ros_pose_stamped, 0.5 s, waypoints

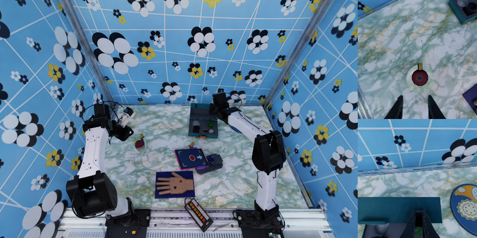R 561 -156 175, 79 -8 -61, -10 -99 0, 9. L 349 324 216, 50 -29 -81, -51 -86 -1, 33. Camera -119 67 883, 64 0 -77, 1 -100 0
right_pose: {position: {x: 0.5606, y: -0.1565, z: 0.1745}, orientation: {x: 0.895, y: -0.046, z: 0.443, w: 0.022}}
right_gripper: {position: 0.0090}
left_pose: {position: {x: 0.3490, y: 0.3242, z: 0.2158}, orientation: {x: 0.918, y: -0.252, z: 0.296, w: 0.077}}
left_gripper: {position: 0.0327}

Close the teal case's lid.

right_pose: {position: {x: 0.4877, y: -0.1493, z: 0.1357}, orientation: {x: 0.926, y: -0.045, z: 0.374, w: 0.024}}
right_gripper: {position: 0.0056}
left_pose: {position: {x: 0.3491, y: 0.3240, z: 0.2160}, orientation: {x: 0.918, y: -0.252, z: 0.296, w: 0.077}}
left_gripper: {position: 0.0339}
